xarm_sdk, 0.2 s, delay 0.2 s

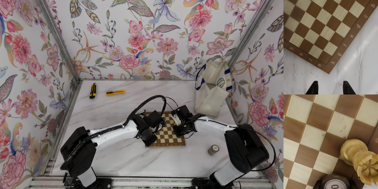R 295 -164 31, 27 12 -95, 40 -92 0, 38. L 213 13 103, 16 -23 -96, -81 -59 1, 35. Camera -123 54 888, 64 1 -77, 1 -100 0
right.set_servo_cartesian([294.5, -164.3, 31.0, 179.8, -17.3, 23.3])
right.set_gripper_position(340)
left.set_servo_cartesian([213.1, 12.8, 103.2, 179.5, -16.4, -53.6])
left.set_gripper_position(315)

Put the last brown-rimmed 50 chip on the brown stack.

right.set_servo_cartesian([294.5, -172.6, 78.6, 179.9, -19.1, 19.9])
right.set_gripper_position(239)
left.set_gripper_position(324)
